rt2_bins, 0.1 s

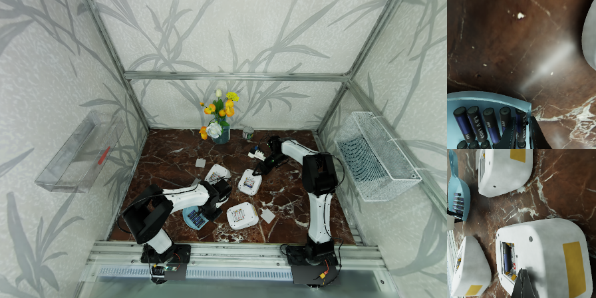R 365 -96 63, -22 67 -71, 67 -42 -61, 0. L 164 127 19, -1 1 -100, -71 -71 0, 14. Camera -131 60 892, 62 1 -78, 1 -100 0

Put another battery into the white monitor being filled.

0 128 128 128 129 128 128 255 128 128 130 128 128 128 255
